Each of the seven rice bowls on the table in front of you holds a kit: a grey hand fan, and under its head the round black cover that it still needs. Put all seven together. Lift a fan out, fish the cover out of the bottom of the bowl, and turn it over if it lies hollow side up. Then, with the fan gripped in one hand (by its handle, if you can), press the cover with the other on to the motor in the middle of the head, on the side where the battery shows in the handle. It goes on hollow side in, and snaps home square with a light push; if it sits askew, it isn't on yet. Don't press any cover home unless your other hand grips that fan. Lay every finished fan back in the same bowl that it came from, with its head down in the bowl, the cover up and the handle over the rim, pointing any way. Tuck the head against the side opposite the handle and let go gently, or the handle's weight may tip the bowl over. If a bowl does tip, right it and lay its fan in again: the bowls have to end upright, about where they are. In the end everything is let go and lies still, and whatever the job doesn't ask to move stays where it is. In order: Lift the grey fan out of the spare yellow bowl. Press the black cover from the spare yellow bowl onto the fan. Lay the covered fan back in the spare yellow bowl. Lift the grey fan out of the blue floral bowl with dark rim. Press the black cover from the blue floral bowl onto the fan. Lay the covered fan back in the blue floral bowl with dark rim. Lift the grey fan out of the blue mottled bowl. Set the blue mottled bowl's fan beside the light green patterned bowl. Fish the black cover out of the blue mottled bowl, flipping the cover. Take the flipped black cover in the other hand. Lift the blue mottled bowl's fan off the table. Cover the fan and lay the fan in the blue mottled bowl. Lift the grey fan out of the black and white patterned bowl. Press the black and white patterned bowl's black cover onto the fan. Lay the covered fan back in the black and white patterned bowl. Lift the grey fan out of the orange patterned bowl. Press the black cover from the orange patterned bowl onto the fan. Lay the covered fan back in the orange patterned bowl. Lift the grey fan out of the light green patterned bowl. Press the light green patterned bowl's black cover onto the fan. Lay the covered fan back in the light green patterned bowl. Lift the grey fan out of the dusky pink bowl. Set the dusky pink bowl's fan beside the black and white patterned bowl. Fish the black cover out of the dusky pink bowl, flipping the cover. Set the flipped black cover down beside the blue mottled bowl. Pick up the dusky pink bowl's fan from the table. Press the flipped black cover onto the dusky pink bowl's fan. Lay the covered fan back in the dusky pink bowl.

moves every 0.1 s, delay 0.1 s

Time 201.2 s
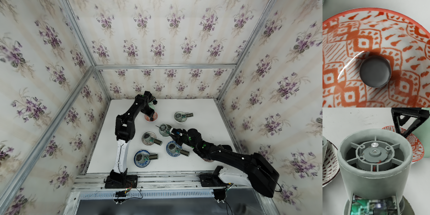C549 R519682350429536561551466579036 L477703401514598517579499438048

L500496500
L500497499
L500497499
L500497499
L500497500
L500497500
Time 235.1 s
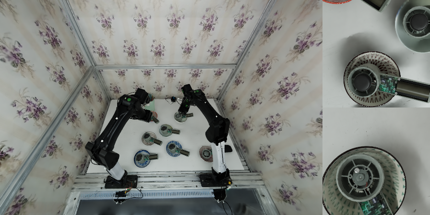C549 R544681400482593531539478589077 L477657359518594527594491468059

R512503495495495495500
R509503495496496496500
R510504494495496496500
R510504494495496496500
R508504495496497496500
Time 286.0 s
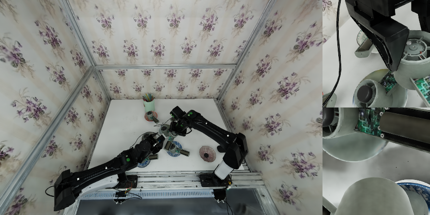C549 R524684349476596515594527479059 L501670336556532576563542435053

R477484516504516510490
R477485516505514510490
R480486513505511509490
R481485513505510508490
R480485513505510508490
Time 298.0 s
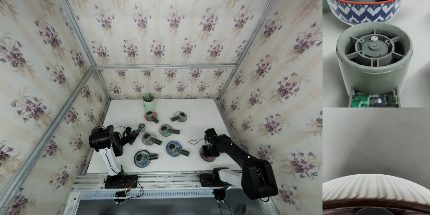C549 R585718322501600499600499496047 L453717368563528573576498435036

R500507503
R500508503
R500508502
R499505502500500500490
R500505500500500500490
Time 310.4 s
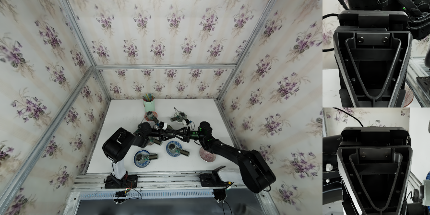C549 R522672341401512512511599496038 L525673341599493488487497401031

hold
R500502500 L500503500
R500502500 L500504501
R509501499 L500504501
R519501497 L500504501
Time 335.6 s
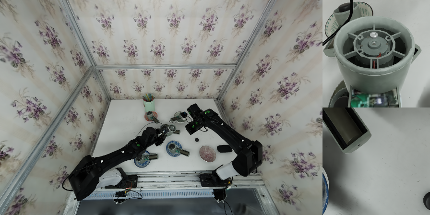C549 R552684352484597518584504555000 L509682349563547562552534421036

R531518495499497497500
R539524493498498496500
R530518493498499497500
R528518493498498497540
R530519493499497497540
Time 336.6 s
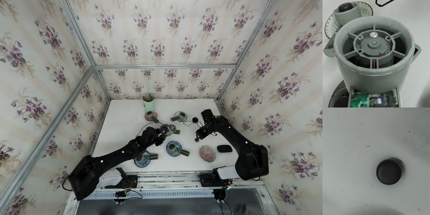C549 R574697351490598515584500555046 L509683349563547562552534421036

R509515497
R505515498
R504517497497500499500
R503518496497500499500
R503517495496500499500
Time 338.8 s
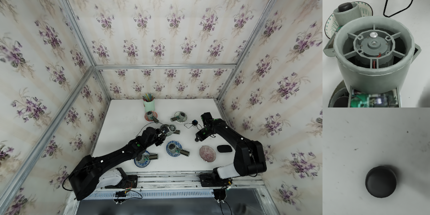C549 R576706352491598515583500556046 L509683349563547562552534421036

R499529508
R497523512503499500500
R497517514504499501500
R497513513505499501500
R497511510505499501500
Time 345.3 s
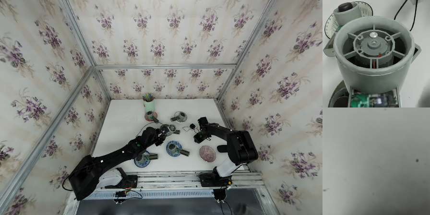C549 R576724355492599514583499556038 L509683349563547562552534421036

R498500501
R498500501
R498500501
R498500501
R498500501
R498500501
R498500501
R498500501
R498500501
R498500501
R498500501500500501462 L500500499497500498490
R498500501500500501462 L501501499495499496490
R498500501500500500470 L501501498492499494490
R499500501500500500470 L502501497490499492490
R500491500500500500470 L503501497489499492490
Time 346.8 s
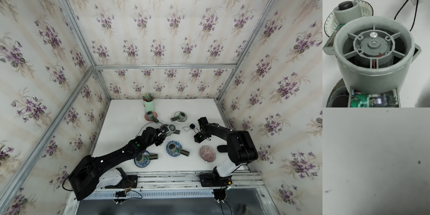C549 R576724355491599514583500556031 L508683349563548561554530421036

R500482500 L504501497489500492490
R500467499 L504500497491500493490
R501453500 L503499498493500494490
R501445501 L503497498495501495490
R496444499 L503497498497501497490
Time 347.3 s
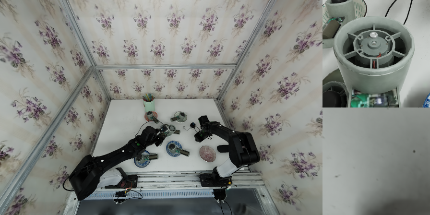C549 R576717355491599514583500556031 L509684348565549558557519420036

R492448494500500501490 L503497499498501497490
R488448493 L503497499
R491461493 L502497499
R486462493500501502490 L502497500
R480462493 L501497501
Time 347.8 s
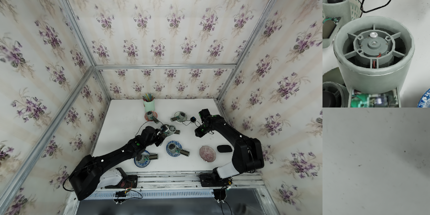C549 R572701355490598515582499557031 L509684348567549556556516419036

R473455496502501503490 L501497501
R479461498503502503490 L500497501
R481463497502503503490
R480462495501503504490
R473455497502502504490
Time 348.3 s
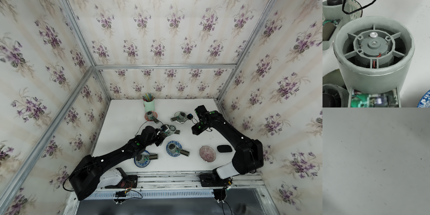C549 R563691355488598516581501558031 L509683348567549556556515419036

R479464498502502504490
R478469496500503503490
R475473495499503503490
R467468497500502504490
R476473498501502504490
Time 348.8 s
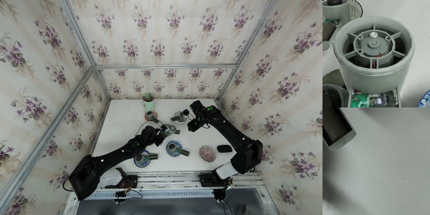C549 R554680355485597518581502558031 L509683348567549556556515419036

R475476498500503504490
R471478497500503504490
R465477498501502504490
R461478499502502505490
R462479499502503505490
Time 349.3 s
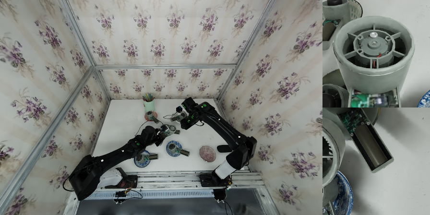C549 R539671355480596519580505560031 L509683348567549556556515419036

R474484500501503504490
R478486500501503504490
R481486500502504504490
R480485500502503504490
R482486501502502503490
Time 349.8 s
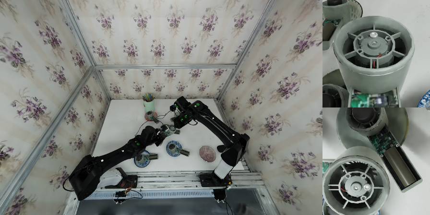C549 R528668355476595520580507559031 L509683348567549556556515419036

R490494503502502502490
R495501503502502501490
R498501502502502501490
R497503502
R497502503503501502490
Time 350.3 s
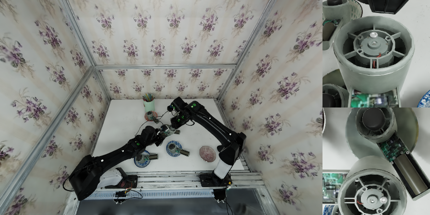C549 R525670355476595520581508559031 L509683348567549556556515419036

R496502503503501502490
R496501503503501502490
R496498503504501503490
R496499503504501503490
R497498502503501502490
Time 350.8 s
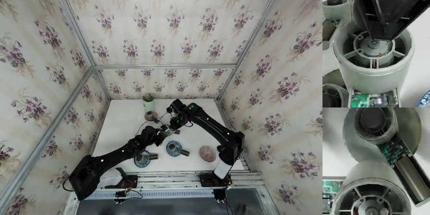C549 R524674355476595519581508559031 L509683348567549556556515419036

R497492502504501503490
R498489502504501503490
R499490502504501503490
R499489501503501502490
R499489501503501502490
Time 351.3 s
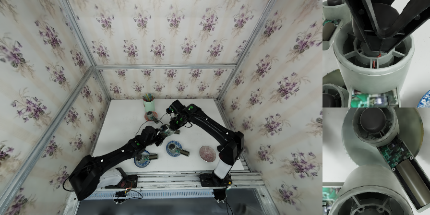C549 R523676356476595519581508558031 L509683348567549556556515419036

R500488501503501502490
R500489501503501502490
R500490501503500502490
R499493501
R498496501
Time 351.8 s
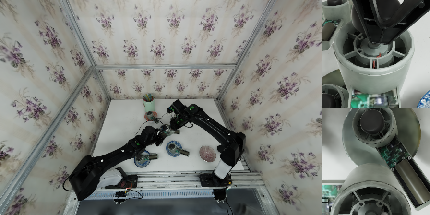C549 R524674355475594522581508558031 L509683348567549556556515419036

R498499501
hold
hold
hold
R499505501
R498509501
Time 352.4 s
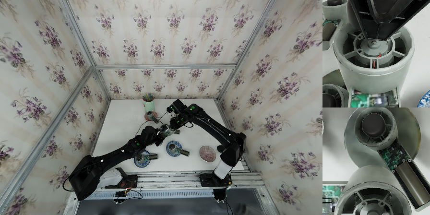C549 R523673356475594523581508558031 L509683348567549556556515419036

R498511501
R499513500
R500514499
R501513498
R501513498
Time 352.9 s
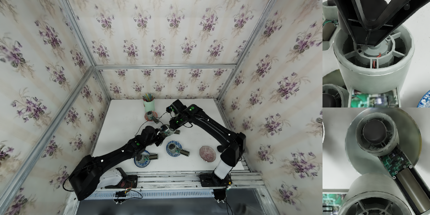C549 R522674357473593524581508558031 L509683348567549556556515419036

R502513498497500498490
R501514498498500498490
R501515498498500498490
R501521498497500498490
R500524498497500498490
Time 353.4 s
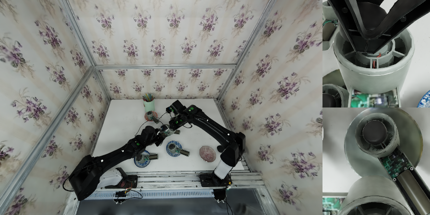C549 R522675357473593524581508559031 L509683348567549556556515419036

R499528499
R499530498497501498490 L502497501
R501529496496500498490 L502496502
R501528494496500497490 L502495502
R503524493495500497490 L504493503503500498490
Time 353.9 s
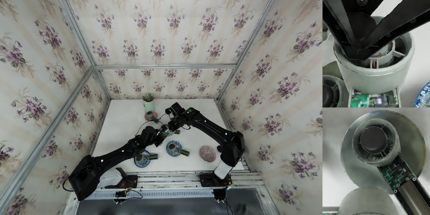C549 R520680359472592526581508559031 L508686347565552555557515419036

R505521493495500496490 L505491502503501497490
R506519492495501496490 L506490502503501496490
R506519492494500496490 L507490502503501496490
R507514491494500496490 L506490502503501496490
R508510491494500496490 L506490502503501497490
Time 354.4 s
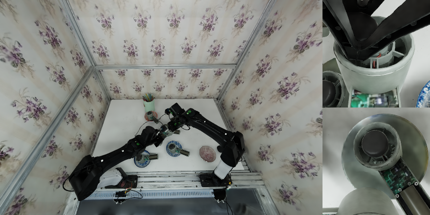C549 R520681359471592527581508559031 L508686348564553555557515419036

R509504490494500496490 L505490503503501497490
R510498490494500496490 L505490503503501497490
R509495490494500496490 L504491502503501497490
R509497490494500496490 L503494501
R507502489494500497490
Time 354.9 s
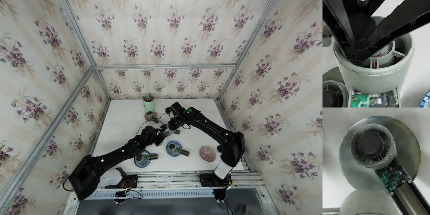C549 R521678359472592529581506558031 L509684348566549556557515419036

R506506489493499497490 L499502500
R505508489493499497490 L498503499
R505507489493499498490 L498503499
R505508490494499498490 L498503500
R504508490494499498490 L498503500
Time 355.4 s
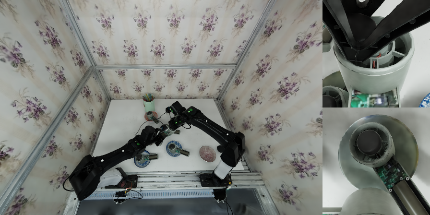C549 R521677359473592529581506558031 L510683348567548556557515419036

R504507490494499498490 L498503500
R504507491494499498490 L498502500
R503506493495499499490 L498502501
R501505495497499499490 L498501502
R501504496 L497500503
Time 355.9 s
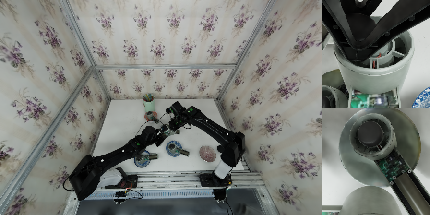C549 R522678358474593525581507558031 L510684347568549554555515418036

R500504497 L497500503
R500504497 L497500503
R501504497 L497500503
R501504498 L497500503
R501504498 L497500503
R501504498 L497500503
R501504498 L497500503
R501504498 L497500503
R501503498 L498500503
R501503498 L498499503
R501502498 L498499503
R501502498 L498499503
R501502498 L498498503
R501501499 L498499503
R501501499 L498498503
R501501499 L498498503
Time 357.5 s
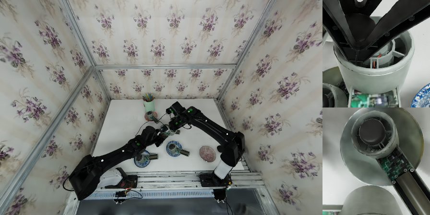C549 R522679357474593524581508558031 L510684347568550554554515417036

L499498503
R501501499 L499498503
L499498503
L499498503
L499498503
L499498503
R501493501 L499498503
R500485503 L499498502
R501476504 L499498502
R502469504
R505464502 L500503497
R507463500 L499508495497501502490
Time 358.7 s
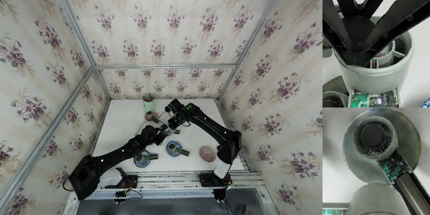C549 R521675359475594523581507558031 L510681349568547557556516419036

R508468500 L497515492495501504490
R508473501502502502490 L497518491494502504490
R499474514508502506490 L506519482493508504490
R492474523512502509490 L509520478492510504490
R488474527514502510490 L508520479492510504490
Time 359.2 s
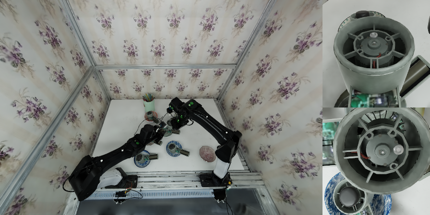C549 R526670351483598510581508559031 L507679353563543565564519425036

R487474530515503511490 L507518482493509503490
R488478528516503511490 L505514486495507502490
R490483525516503511490 L503511491497505502490
R490489522515503511490 L501508494498503502490
R491491521515503511490 L500505498
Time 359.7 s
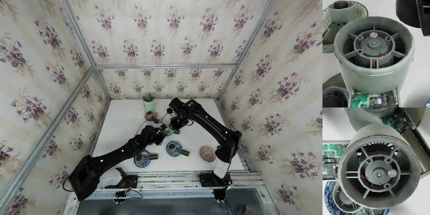C549 R527672350484598509581508559031 L509682349566548557558515420036

R488485523516502512490 L499503500
R486483525516502512490 L499502501
R485482526516502512490
R485484525515503512490
R486483525515503511490
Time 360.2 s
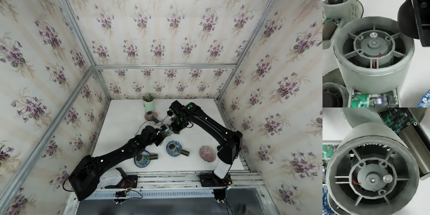C549 R527676349484598509581508559031 L509683348567549556556516419036

R486483525515502512490
R485483525515502512490
R486481524515502511490
R486478524515503511490
R486477524515503511490
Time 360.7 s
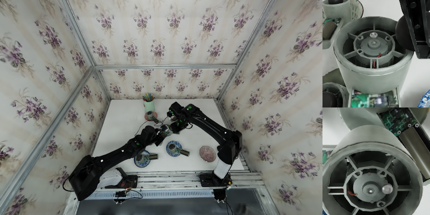C549 R527679350484598509581508559031 L509683348567549556556516419036

R487477523515502511490
R487477523515502511490
R487477523514502511490
R487478522513502510490
R489484519511502508490
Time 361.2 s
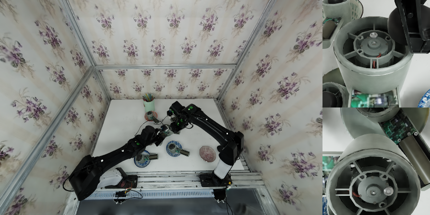C549 R526676351480597514580508559031 L509684348567550556556516419036

R491489517509502506490
R492492514507502505490
R495495510504501503490
R497497506502501502490
R499498503
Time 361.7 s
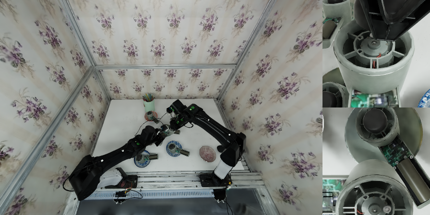C549 R523673355475594522581508558031 L509684348567550556556516419036

hold
hold
hold
R500501501498500499490
R500502501496499498490
R501505500494499496490
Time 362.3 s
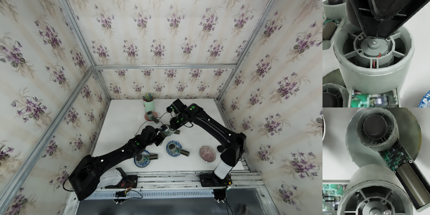C549 R523673356474594523581508558031 L509683348567549556556516419036

R501512498491498494490
R502519496490498493490
R502521495491498494490
R502520494493498496490
R500518495494498497490
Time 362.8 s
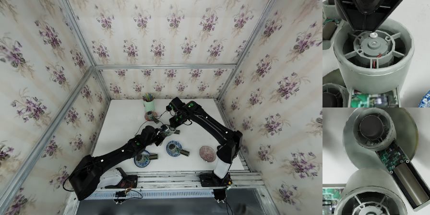C549 R523672357477595520582508557031 L509683348567549556556516419036

R500518495495498497490
R500519496495498497490
R500521496495498497490
R499520496495498497490
R499520496495498497490
R499520496495498497490
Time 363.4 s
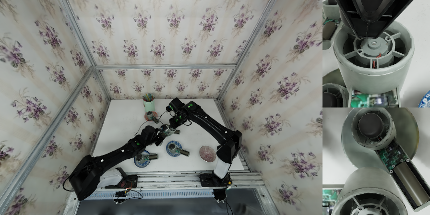C549 R523673357477595519582508557031 L509683348567549556556516419036

R499521496495498497490
R499522496495498497490
R499520496495498497490
R499518496495498497490
R499517496496498498490
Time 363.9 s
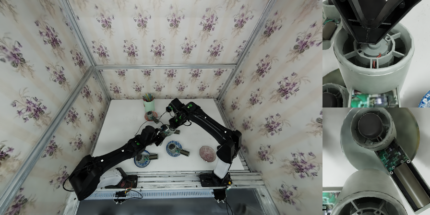C549 R523675357477595519582508557031 L509683348567549556556516419036

R499517496495498498490
R499517495495498497490
R500514496496498498490
R500509496497498498490
R501505498 L501499499
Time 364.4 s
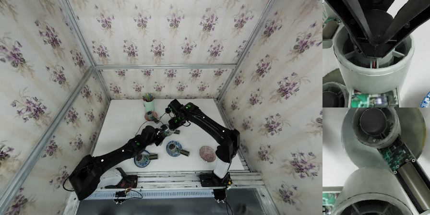C549 R522677357478596516581509558031 L509684349566549557557516419036

R501503499 L501498499
R502502499 L501498499
R501501499 L501498500
R501501499 L501497500
R501501499 L501498500
L501497500
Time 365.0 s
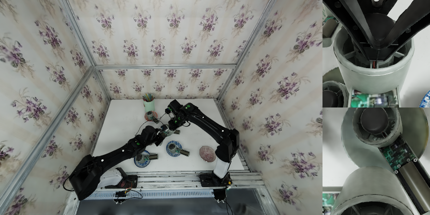C549 R522679357478596515581509559031 L509684348566550556557516419036

L501497500
L501497500
R501502500 L501497500
R501505500 L501497500
R500510500 L501497500
R500515499 L501497500
R500518500 L501495501
R501519501 L502492502503500497490
R502518502 L503489503503500496490
